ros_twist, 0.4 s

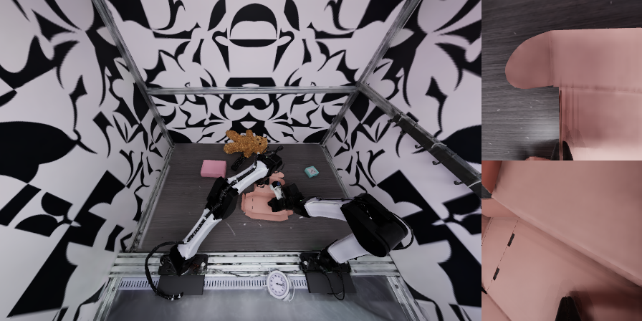R 271 -103 16, 32 52 -79, 35 -84 -41, 0. L 384 -30 64, 27 16 -95, -9 -98 -19, 1. Camera -48 65 802, 62 -1 -78, -1 -100 0

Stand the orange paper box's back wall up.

right_twist: {linear: {x: 0.000, y: 0.000, z: 0.000}, angular: {x: 0.00, y: 0.00, z: 0.00}}
right_gripper: {position: 0.000}
left_twist: {linear: {x: 0.000, y: 0.000, z: 0.000}, angular: {x: 0.00, y: 0.00, z: 0.00}}
left_gripper: {position: 0.000}
